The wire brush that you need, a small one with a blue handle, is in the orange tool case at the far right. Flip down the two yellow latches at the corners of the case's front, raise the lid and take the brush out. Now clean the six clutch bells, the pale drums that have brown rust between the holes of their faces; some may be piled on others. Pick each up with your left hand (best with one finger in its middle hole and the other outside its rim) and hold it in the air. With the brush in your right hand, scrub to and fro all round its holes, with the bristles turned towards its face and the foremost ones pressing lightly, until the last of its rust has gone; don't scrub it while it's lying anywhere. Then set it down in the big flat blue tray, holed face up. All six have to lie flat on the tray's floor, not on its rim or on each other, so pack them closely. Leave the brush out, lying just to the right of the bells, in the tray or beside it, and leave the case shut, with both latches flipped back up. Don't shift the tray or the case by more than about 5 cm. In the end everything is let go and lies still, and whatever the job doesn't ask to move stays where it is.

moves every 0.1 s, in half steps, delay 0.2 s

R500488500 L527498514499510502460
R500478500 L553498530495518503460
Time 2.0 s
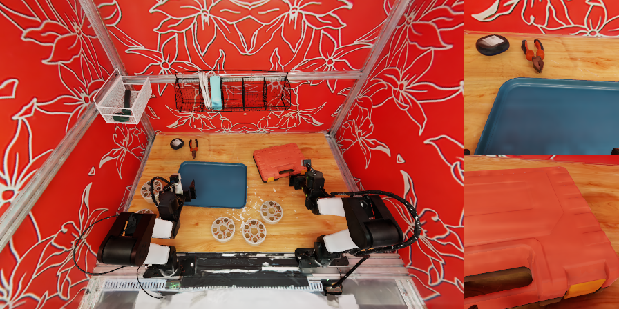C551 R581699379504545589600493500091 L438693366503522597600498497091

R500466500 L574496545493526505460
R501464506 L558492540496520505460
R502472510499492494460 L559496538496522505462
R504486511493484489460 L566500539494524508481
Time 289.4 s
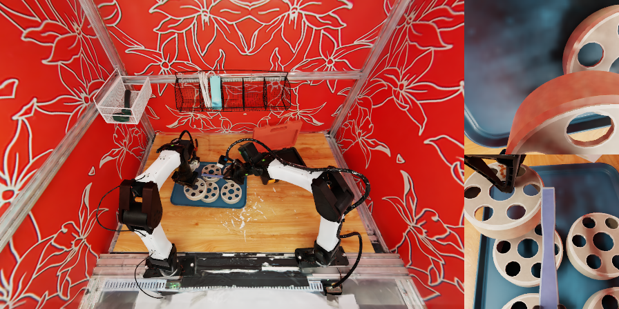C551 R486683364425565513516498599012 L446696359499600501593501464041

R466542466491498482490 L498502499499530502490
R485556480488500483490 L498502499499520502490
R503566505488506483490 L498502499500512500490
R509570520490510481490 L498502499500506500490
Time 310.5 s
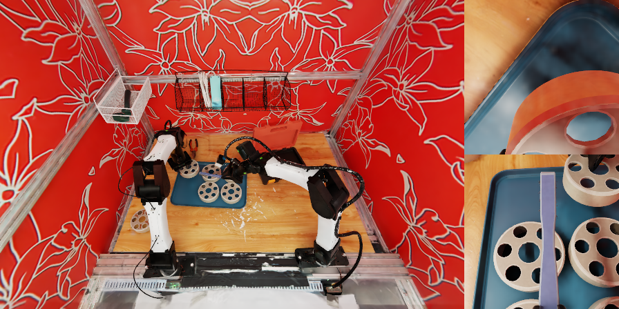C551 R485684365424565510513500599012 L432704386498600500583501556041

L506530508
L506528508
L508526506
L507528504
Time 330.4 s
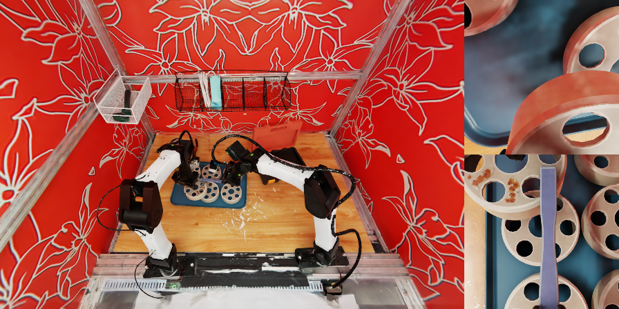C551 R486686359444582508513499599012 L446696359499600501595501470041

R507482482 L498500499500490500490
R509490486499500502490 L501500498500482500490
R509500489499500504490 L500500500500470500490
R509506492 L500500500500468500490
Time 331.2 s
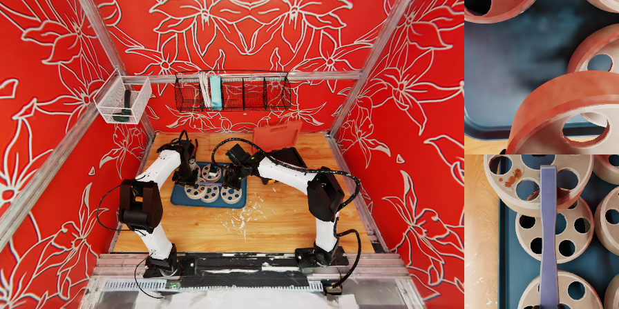C551 R486687356444582508512499599012 L446696359499600501599501487041

R503488497
R503488497
R503488497
R503492497
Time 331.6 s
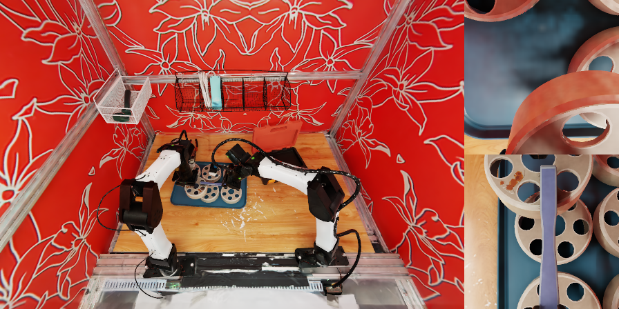C551 R486686356443582508512499599012 L446696359499600501599501489041

R503496497
hold
R501504498
R503504500
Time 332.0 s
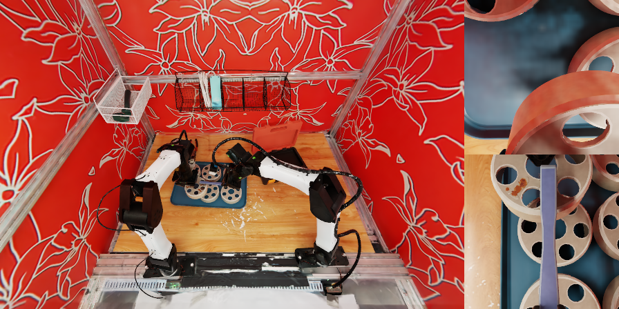C551 R486685356442581508512499599012 L446696359499600501599501489041

hold
hold
hold
hold
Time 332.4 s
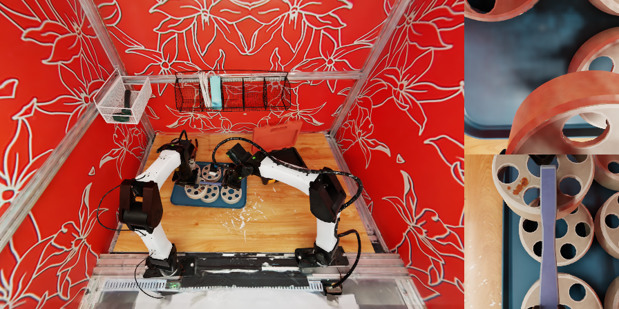C551 R486685355442581507512500599012 L446696359499600501599501489041

hold
R505510504498498490490 L501502498500494500490
R511520509497498479490 L501502498500490500490
R520524514495500478490 L500502500500490500490
R532534518498502477490 L498502499500492500490
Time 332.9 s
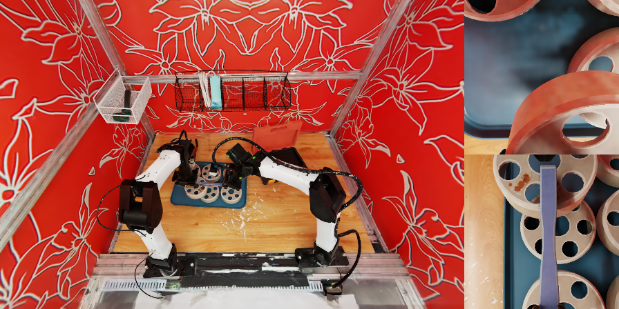C551 R486685355443582506512501599012 L446696359499600501599501490041

R539540512497502482490
R537534515499502486490
R510522510502498494490
R487512503503496500490 L500504497
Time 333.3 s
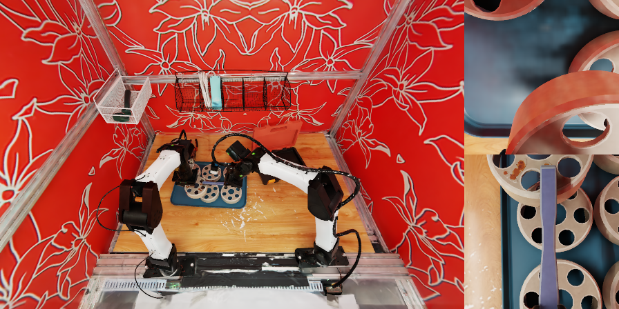C551 R489685357448585505513502599012 L446696359499600501600501493041

R503518503502498494490
R525528508500500490490
R508520506502498494490
R487510503503496500490
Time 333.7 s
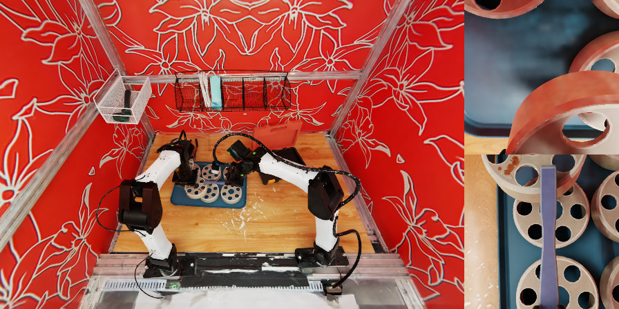C551 R490685357448585505513502599012 L446696359499600501600501494041

R505516504502498494490
R528524507500502490490
R505506497501502493490 L500500503500488500490
R482488480501500496490 L500500503500474500490
R469478475503498497490 L500500503500470500490
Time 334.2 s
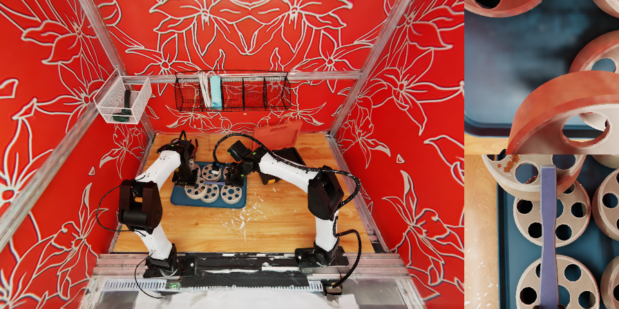C551 R490686357448585505513502599012 L445696359499600501600501495041

R467486480504498501490 L500500503500460500490
R468498495506498505490 L500498503500452500490
R488520508504500501490 L499498502500450500490
R499532517503502497490 L499500502500450500490
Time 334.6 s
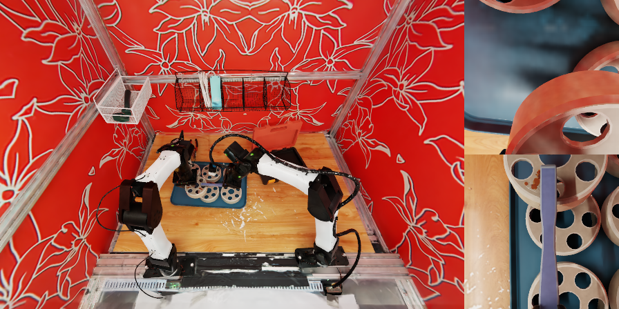C551 R487683353448585504511502599012 L445696359499600501600501509041

R516540508498502490490 L499500502500466500490
R530544499496502486490 L499500502500478500490
R535542492497500487490 L500500503500490500490
R538532492499500489490
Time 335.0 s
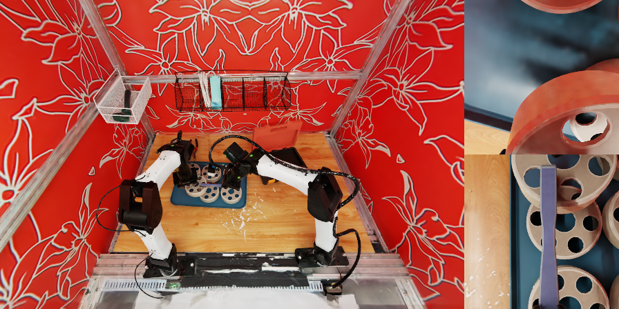C551 R487685353448585504511502599012 L445696358499600500595501531041

R517500504504500498490
R501478514507500504490
R484488523507500504490
R473496530506498502490
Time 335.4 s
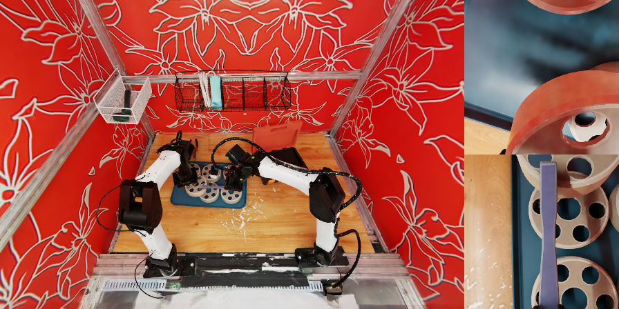C551 R489687352449586504512503599012 L445696358499600500595501532041

R491512521504500495490
R515538504496500486490
R532546493494500485490
R539542491496500486490
